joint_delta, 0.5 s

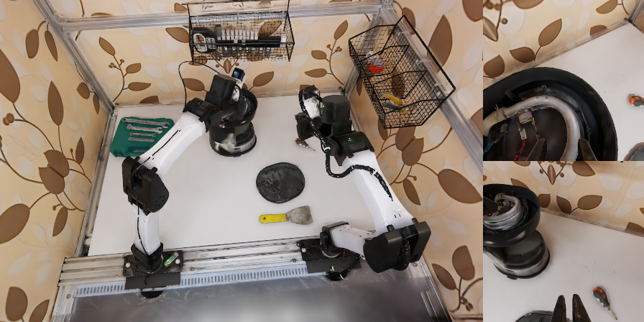R joints 10 65 67 -32 -9 -6, 349 -216 304, 81 31 -50, 35 -94 0, 6. L joints -39 114 115 -38 -5 -4, 456 -31 277, 69 -41 -60, -51 -86 -1, 24. Camera -190 -1 956, 52 -2 -86, -8 -100 -2

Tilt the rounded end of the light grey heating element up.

R500500500500500500499 L499506500519500501501
